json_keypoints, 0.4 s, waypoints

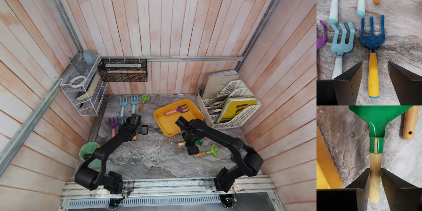R 228 -127 94, 10 -2 -99, -98 -18 -10, 13. L 341 222 92, 59 7 -80, 0 -100 -9, 38. Camera -111 67 892, 63 -2 -77, -2 -100 0
{"right": {"points": [215.8, -124.7, 213.5, 244.0, -123.6, 95.7, 211.5, -129.6, 92.6]}, "left": {"points": [269.3, 213.3, 187.9, 340.6, 193.0, 89.2, 340.5, 250.3, 94.2]}}

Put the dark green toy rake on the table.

{"right": {"points": [215.0, -125.3, 141.2, 236.0, -125.6, 22.6, 216.4, -129.3, 20.8]}, "left": {"points": [269.3, 213.5, 188.0, 340.5, 193.1, 89.4, 340.5, 250.3, 94.3]}}
